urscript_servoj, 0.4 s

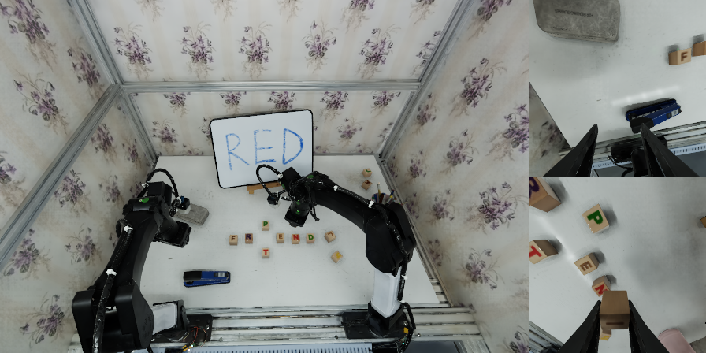R joints 34 112 91 -62 1 -27, 320 -73 100, 12 7 -99, 89 -46 7, 29. L joints 5 74 61 -68 4 21, 231 316 141, 16 -4 -99, -26 -97 -1, 53. Camera -133 50 875, 65 -2 -76, -2 -100 1
servoj([0.6001, 1.9587, 1.5801, -1.0820, 0.0105, -0.4767]) # right
rq_move(174) # right
servoj([0.0876, 1.2922, 1.0586, -1.1922, 0.0612, 0.3660]) # left
rq_move(107) # left

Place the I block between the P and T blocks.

servoj([0.8174, 2.2098, 1.9248, -1.2274, -0.0018, -0.7016]) # right
rq_move(204) # right
rq_move(106) # left
